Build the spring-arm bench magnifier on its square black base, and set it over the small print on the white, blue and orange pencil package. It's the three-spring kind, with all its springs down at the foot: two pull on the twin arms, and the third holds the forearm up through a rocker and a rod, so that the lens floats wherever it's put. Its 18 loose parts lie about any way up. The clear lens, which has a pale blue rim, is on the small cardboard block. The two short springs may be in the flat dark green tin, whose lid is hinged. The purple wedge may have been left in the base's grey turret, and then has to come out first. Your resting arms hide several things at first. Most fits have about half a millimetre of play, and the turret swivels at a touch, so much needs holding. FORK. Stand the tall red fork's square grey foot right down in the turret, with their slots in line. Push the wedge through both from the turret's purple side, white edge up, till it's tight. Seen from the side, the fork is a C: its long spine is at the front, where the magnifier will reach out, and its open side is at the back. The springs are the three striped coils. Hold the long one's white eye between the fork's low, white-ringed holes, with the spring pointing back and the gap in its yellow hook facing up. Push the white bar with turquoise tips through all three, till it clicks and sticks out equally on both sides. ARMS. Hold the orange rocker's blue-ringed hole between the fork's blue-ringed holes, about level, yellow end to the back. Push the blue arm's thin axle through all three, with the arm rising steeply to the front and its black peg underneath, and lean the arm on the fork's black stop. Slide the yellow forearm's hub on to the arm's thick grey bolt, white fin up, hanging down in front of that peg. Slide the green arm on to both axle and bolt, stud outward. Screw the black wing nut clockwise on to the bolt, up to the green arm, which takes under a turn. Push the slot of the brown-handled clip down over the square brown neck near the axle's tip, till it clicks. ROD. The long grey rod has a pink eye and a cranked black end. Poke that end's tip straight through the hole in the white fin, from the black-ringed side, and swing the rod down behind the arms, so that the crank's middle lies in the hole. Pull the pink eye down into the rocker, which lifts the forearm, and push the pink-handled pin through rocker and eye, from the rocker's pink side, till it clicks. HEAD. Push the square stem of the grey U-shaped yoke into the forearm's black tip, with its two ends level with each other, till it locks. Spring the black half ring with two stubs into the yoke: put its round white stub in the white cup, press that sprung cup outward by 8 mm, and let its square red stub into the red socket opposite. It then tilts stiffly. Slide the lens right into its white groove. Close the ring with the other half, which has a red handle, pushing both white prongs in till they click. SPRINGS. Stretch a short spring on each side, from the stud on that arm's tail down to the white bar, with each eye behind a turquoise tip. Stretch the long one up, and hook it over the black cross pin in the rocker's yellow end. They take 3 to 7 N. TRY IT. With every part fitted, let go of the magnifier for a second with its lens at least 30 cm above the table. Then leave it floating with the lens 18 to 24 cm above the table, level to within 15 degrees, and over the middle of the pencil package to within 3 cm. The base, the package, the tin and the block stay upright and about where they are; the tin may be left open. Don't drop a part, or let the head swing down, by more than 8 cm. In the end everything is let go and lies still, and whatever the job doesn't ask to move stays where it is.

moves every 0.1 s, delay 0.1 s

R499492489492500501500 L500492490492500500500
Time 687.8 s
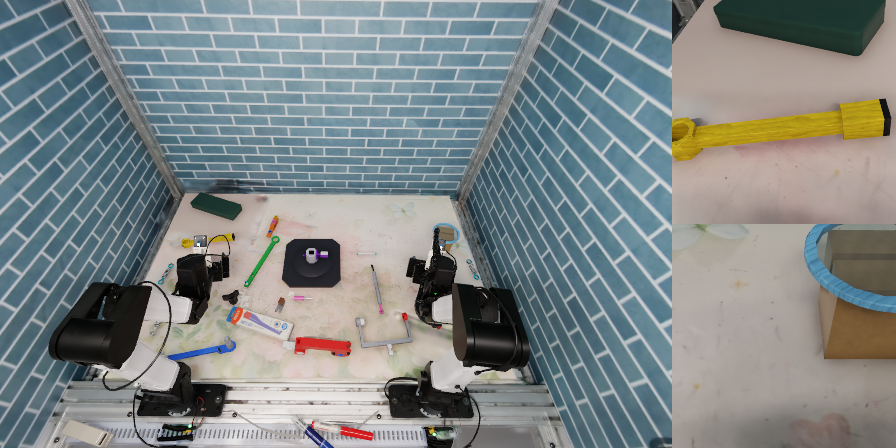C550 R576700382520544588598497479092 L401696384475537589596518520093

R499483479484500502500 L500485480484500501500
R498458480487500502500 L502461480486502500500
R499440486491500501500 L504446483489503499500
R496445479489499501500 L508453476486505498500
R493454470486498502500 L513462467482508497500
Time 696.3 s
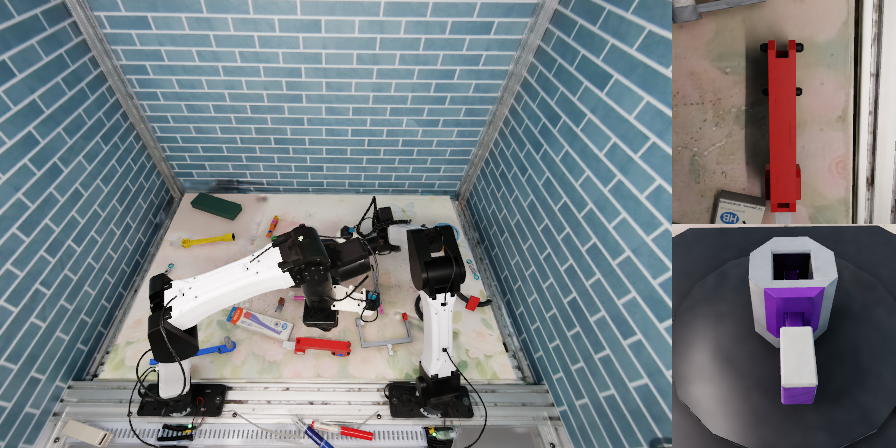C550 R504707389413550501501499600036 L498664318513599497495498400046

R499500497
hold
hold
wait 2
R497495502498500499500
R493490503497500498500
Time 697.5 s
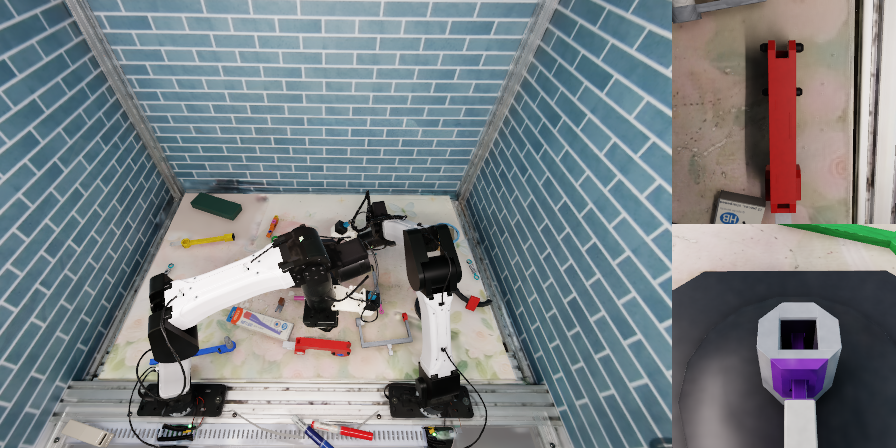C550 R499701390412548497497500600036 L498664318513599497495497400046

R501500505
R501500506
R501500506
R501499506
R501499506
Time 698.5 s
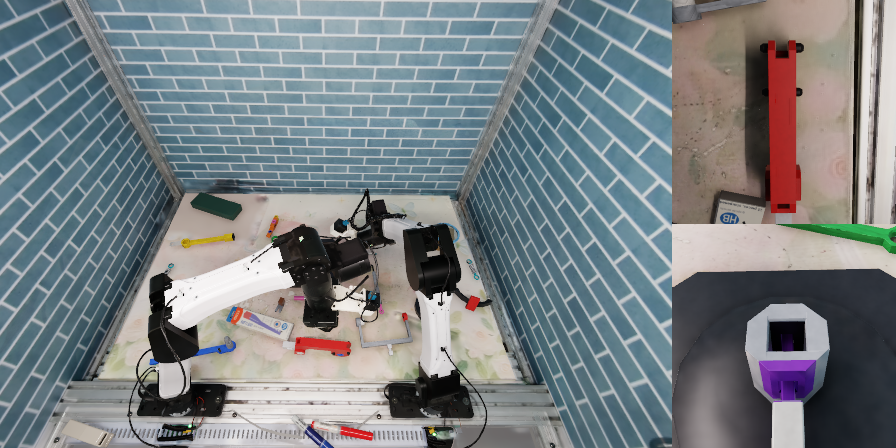C550 R499701391413549498498501600036 L498664318513599497495498400046

hold
hold
R495503502501501500500
R490505503502501501500
R489505504
R487507500
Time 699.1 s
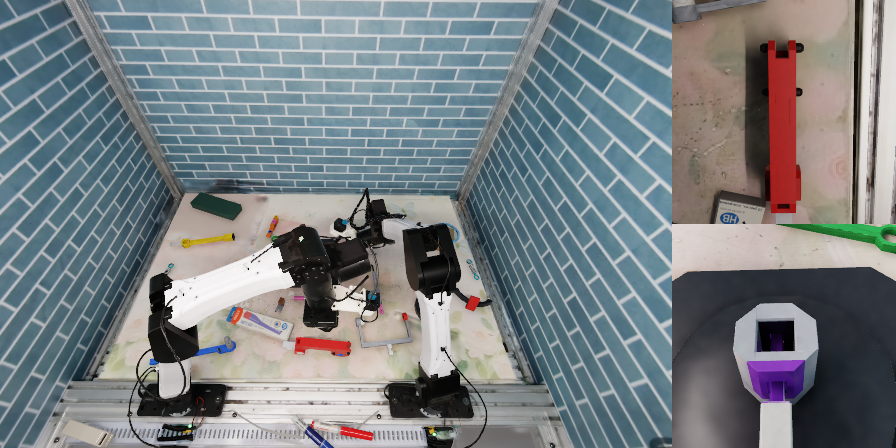C550 R498701392413549499499500600036 L498664318513599497495498400046

R489509498
R490509497
R491510495
R491510494
R491510493499499500500
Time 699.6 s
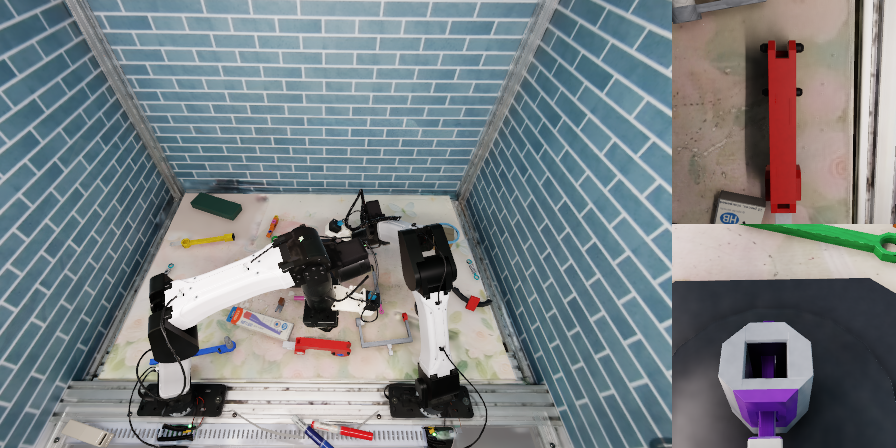C550 R495703393413549500499500600036 L498664318513599497495498400046

R493508494
R495507495
R497505496
R498504497
R498504497
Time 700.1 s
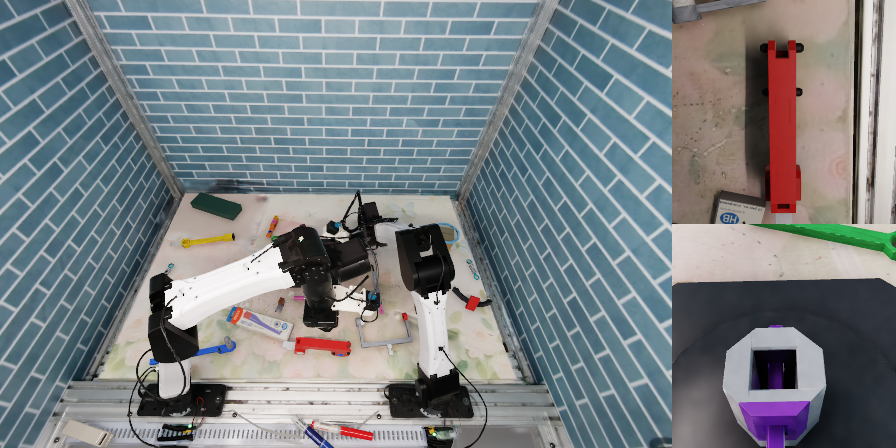C550 R493704392413549499499501600036 L498664318513599497495498400046

R498504496
R498504496
R498503497
hold
hold
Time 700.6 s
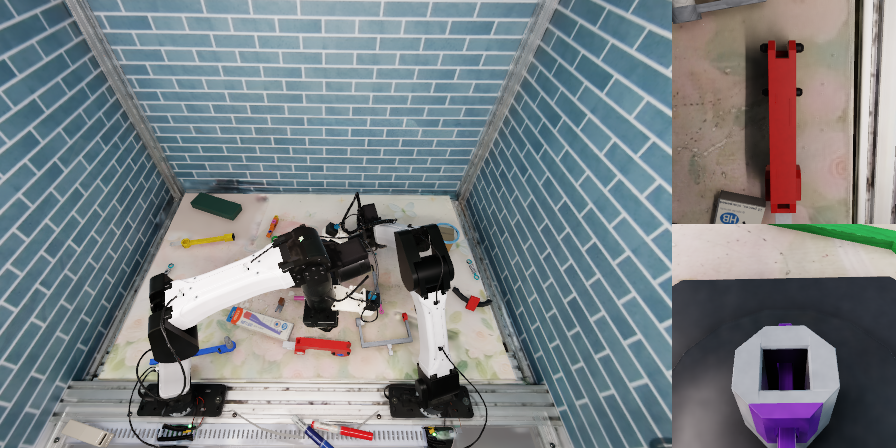C550 R493705391413549498498501600036 L498664318513599497495498400046

hold
hold
hold
R501501500500500499470
R501501500500500499470
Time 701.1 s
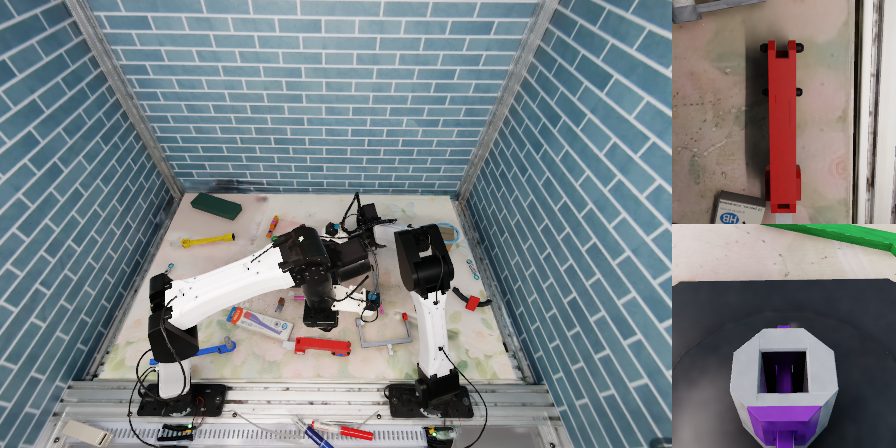C550 R492705391413549499498500600028 L498664318513599497495497400046

R501500500500500500486
R501500501500500500495
R501500501500500500495
R501500501500500500495
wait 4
R503500500 L503514503502499502500
R506500499 L506528506503499504500
R509500498 L508540509505499506500
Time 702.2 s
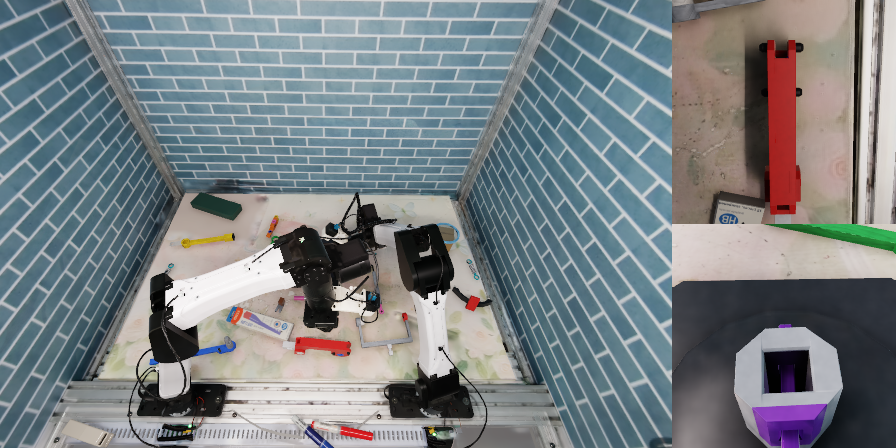C550 R492705391413549498498500600011 L498666318512599496495497400045

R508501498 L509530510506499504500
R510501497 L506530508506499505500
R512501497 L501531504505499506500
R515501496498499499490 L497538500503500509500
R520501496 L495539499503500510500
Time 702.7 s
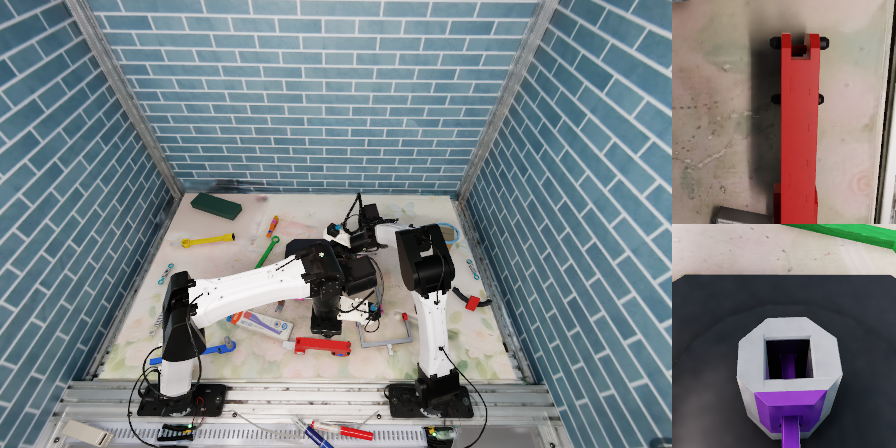C550 R494705391413549498497499600011 L498681320502600498497498400046

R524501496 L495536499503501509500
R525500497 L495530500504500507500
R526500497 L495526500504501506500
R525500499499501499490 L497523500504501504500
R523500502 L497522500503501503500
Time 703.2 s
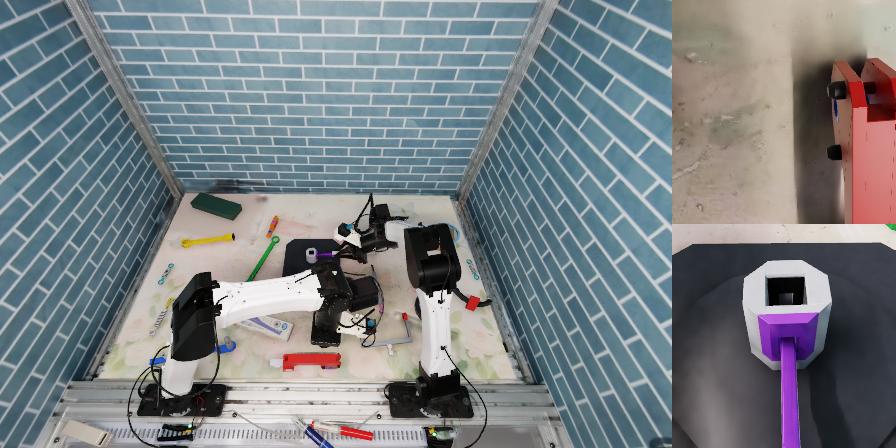C550 R503705391413549498498500600011 L495695319491600498496498400045

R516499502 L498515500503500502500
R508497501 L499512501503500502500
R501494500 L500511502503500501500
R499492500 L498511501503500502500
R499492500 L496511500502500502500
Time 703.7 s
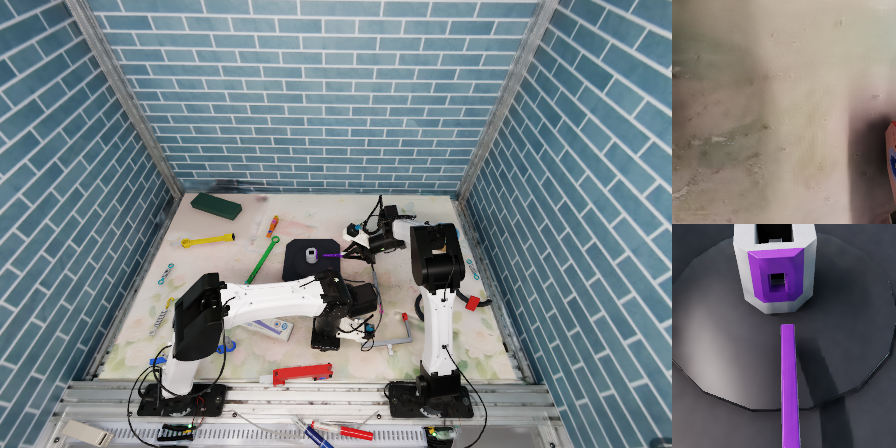C550 R509707392413550499500502600011 L495701319491600499496498400045

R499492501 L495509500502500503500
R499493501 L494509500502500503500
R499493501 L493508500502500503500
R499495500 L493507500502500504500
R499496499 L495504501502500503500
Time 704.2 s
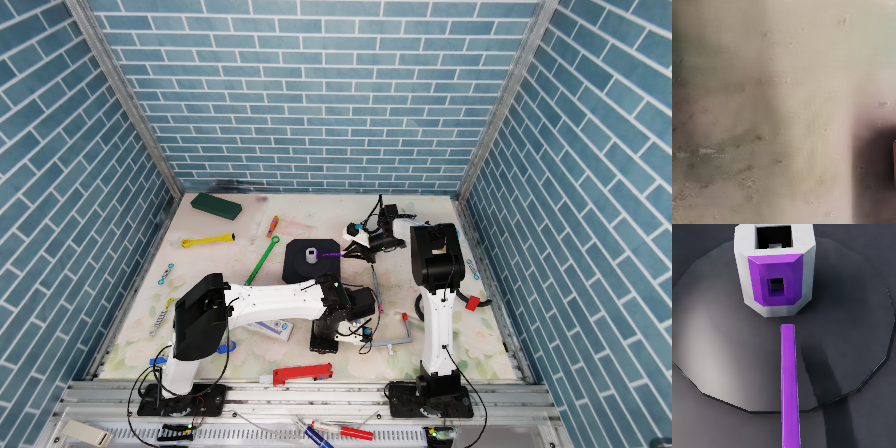C550 R509706392413550499499501600012 L493704318489599498496498400045

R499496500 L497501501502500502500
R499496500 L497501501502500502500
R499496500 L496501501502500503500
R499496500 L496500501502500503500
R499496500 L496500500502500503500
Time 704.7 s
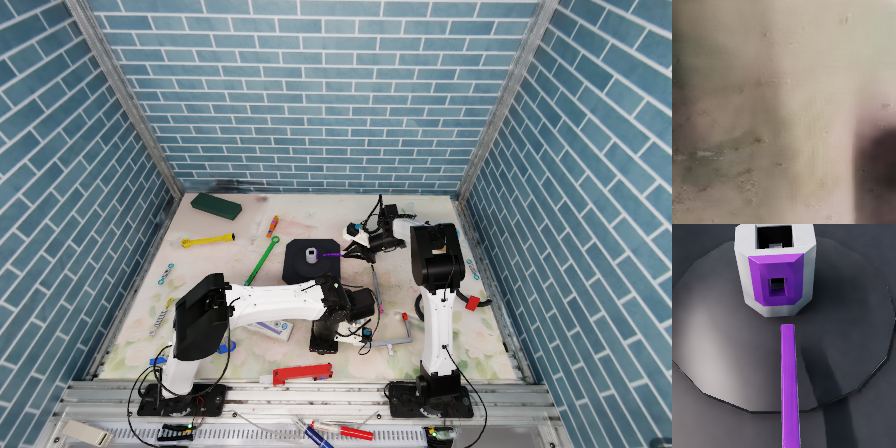C550 R509706392413550499499501600012 L493705319489599499496498400045

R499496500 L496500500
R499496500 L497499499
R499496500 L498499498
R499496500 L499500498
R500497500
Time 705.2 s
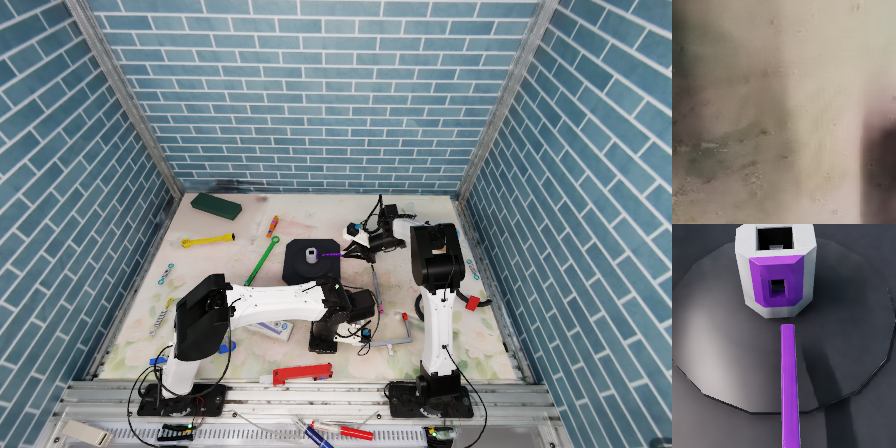C550 R509706392413550499499501600012 L492705319487599500496500400045

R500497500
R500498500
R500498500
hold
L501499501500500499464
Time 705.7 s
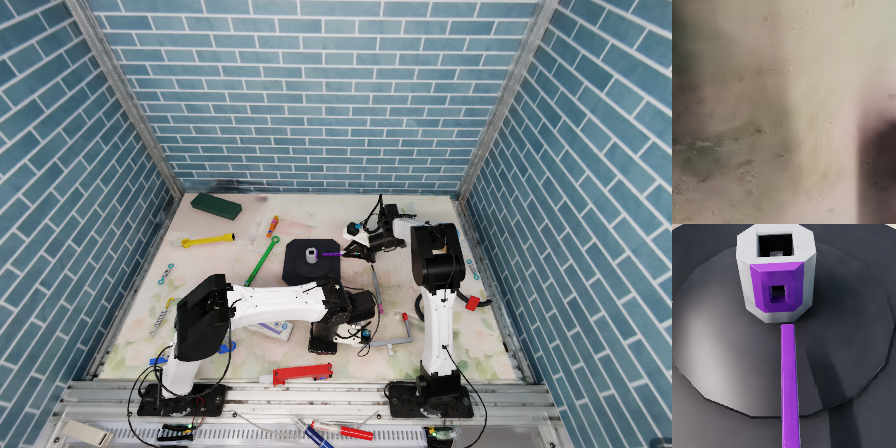C550 R509705392413549499499501600012 L492705319486599500496499400045

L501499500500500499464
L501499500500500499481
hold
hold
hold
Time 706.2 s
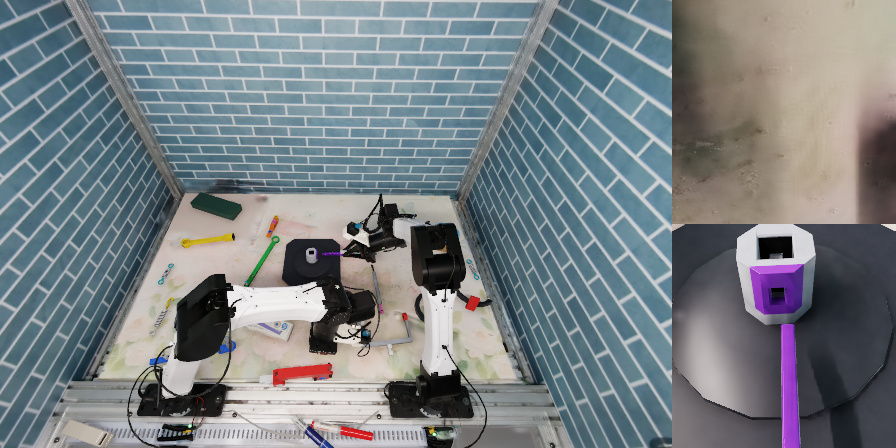C550 R509705392413549499499500600012 L492705319486599500496499400010

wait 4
L496490496501497501536
L492480490502495503536
L488471486502493504519
L488462484503492503500
L487450478501489499500
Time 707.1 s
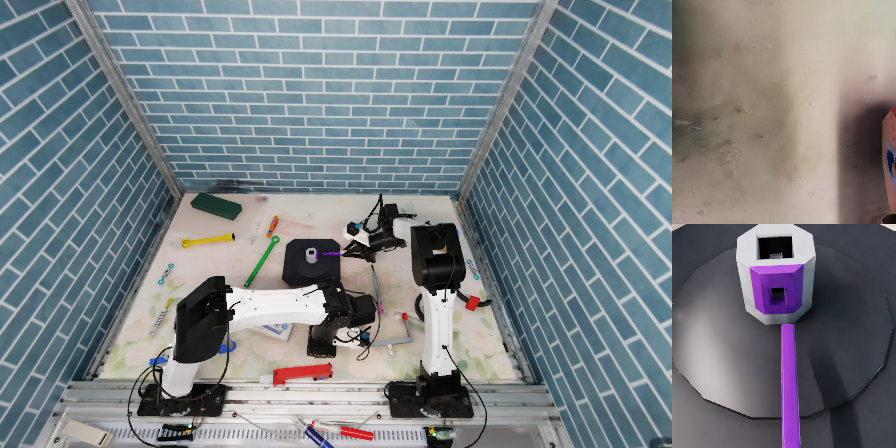C550 R509705392413549499499500600012 L490703316483598500500500400045

L485443471500487497500
L478445463497489495500
L472451458494491494500
L476469469494494496500
L482485481495496500500
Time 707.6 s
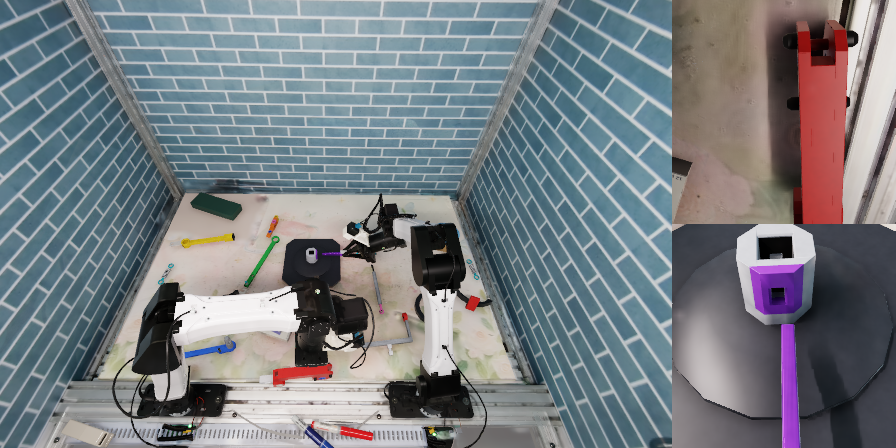C550 R509705392413549499499500600012 L485684305490600499510500400045

L492497492496497502500
L495502495497498503500
L495502495498499502500
L495502496498499502500
L496501496
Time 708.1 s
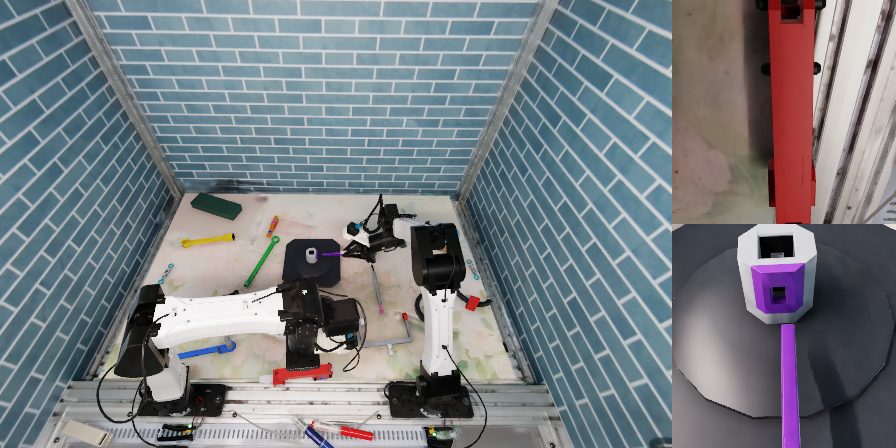C550 R509705392413549499499501600012 L482682303491600497512498401045

L498500497
hold
hold
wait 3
L503514501502500500500
L507529501503500500500
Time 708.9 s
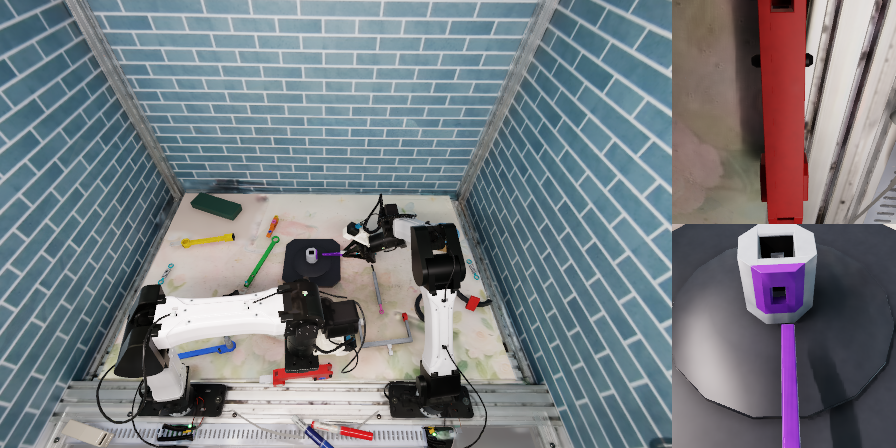C550 R509705392413549499499501600012 L481683301489599495513497401045

L508529502504500499500
L511525504504500498500
L511520506505499497500
L509520506505500498500
L507522505504500499500
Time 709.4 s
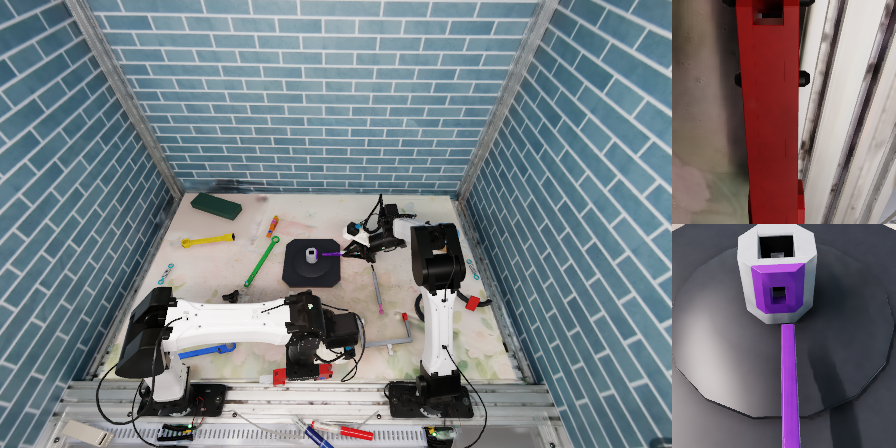C550 R509705392413549499499501600012 L481691300488599496513498401045

L507522505504500499500
L507522505504500499500
L506521505503500498500
L506519505503500498500
L506516506503500498500
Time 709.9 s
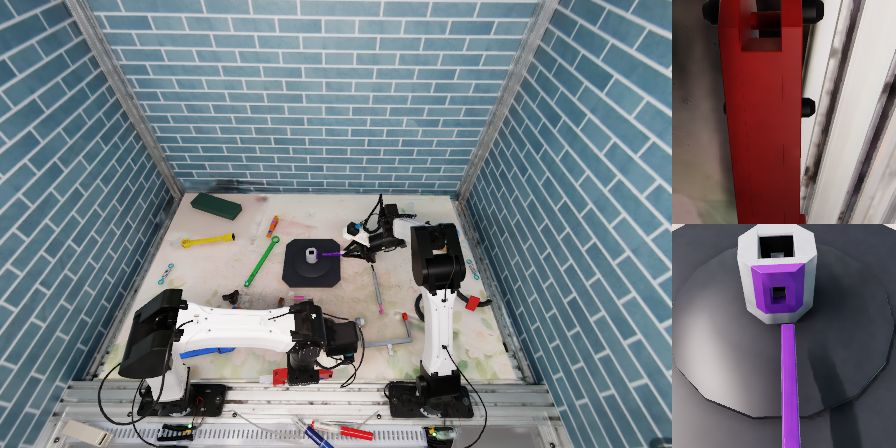C550 R509705392413549499499501600012 L481699300487599497513499401045

L505513506503500499500
L503512506
L501512505
L499512505502500501500
L500510505
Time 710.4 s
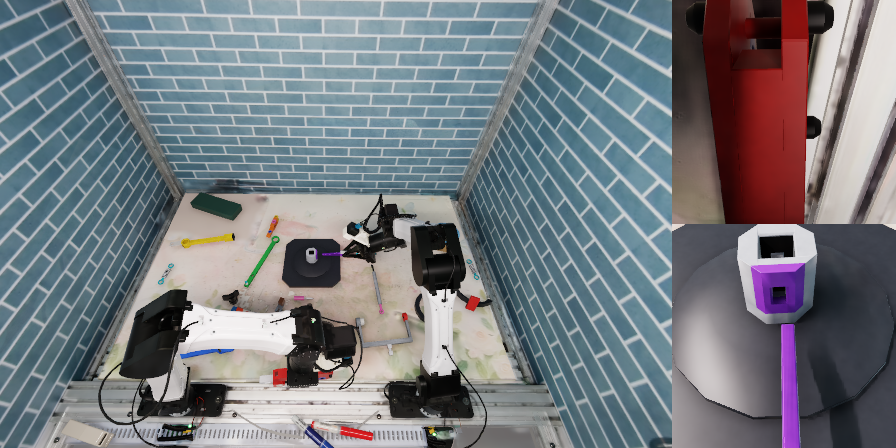C550 R509705392413549499499501600012 L480702300487599497513499401045

L502508505
L503506506
L503505506
L503505506
L503505505
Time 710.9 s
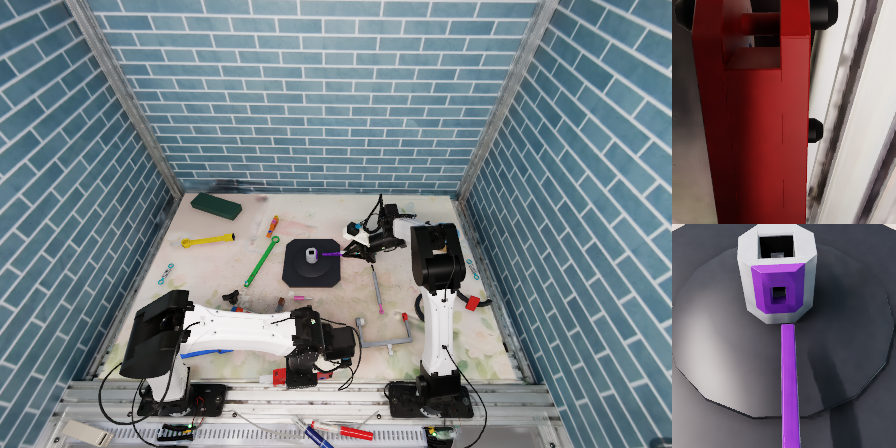C550 R509705392413549499499501600012 L480704300486599498513499401045

L502504505
L501502503
L501501502
hold
hold
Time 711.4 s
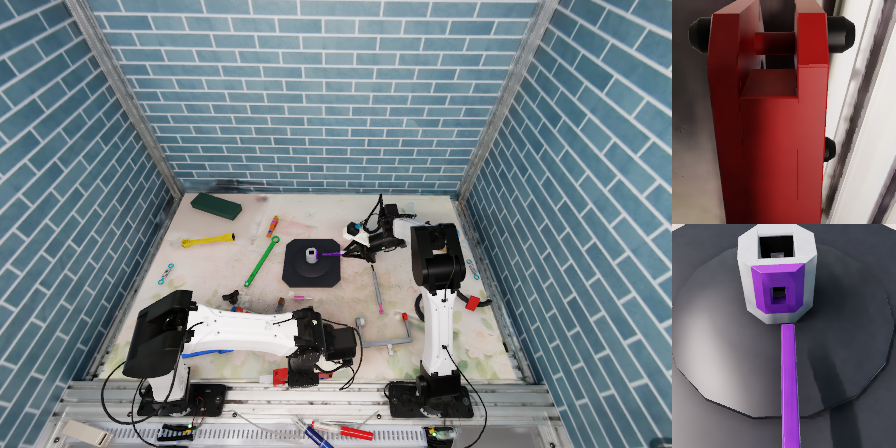C550 R509705392413549499499501600012 L480705301487599499513501401045

hold
hold
L499500500500500500465
L499500500500500500465
L500500500500500500480
L500500499500500500489
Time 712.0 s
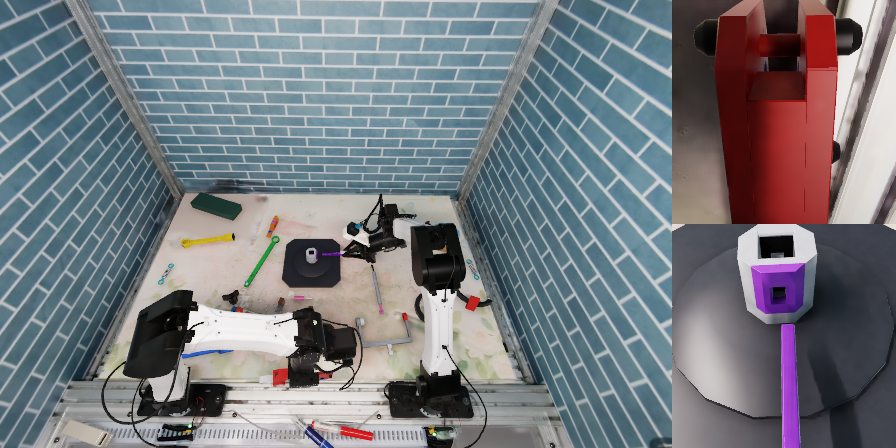C550 R509705392413549499499501600012 L480705301486599500513501401022

L500499500500500500489
L500499500500500500489
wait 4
R502496497499500500490 L500490500
R504492493497500500490 L500480500
R507486493497500499490 L499465500
R508480493497499500490 L501453500
R506481496 L500459500
R506480502502500500490 L505470508503500495490
